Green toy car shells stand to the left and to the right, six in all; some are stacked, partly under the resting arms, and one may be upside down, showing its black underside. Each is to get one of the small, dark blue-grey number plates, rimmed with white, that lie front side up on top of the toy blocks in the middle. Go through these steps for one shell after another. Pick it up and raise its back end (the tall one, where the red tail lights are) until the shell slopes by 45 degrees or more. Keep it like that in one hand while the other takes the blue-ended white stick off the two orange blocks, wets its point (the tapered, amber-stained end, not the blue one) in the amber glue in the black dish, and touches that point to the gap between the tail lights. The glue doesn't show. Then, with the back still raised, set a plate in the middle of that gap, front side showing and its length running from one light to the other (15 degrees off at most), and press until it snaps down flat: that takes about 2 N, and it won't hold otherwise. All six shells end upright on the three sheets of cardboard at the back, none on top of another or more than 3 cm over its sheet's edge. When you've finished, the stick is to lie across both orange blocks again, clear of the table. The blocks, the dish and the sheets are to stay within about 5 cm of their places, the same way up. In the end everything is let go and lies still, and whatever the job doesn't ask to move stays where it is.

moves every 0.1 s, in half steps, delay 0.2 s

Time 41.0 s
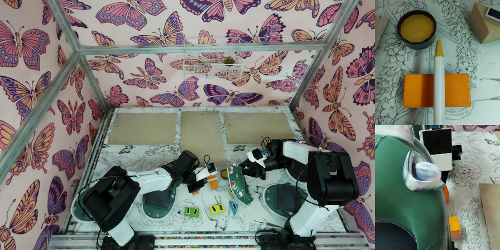C551 R550685342404526492492501600025 L519708340566574515523500403007

L486512501495498504494
L487506500495498504494
L486506501494498505494
L484508499494498505494
L484508499494498505494
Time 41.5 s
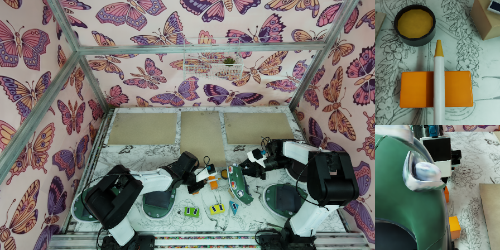C551 R550685342404526492492501600025 L519710340566574515522500403007

L486508498494498505494
L489506496494500505494
L494504495
hold
L501496502
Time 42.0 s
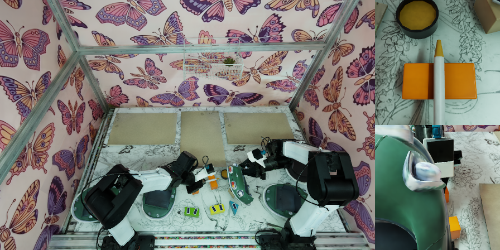C551 R550685342404526492492501600025 L517711340564576514523498403007

L504494505
L504494505
L504494505
L504496505
L502496503
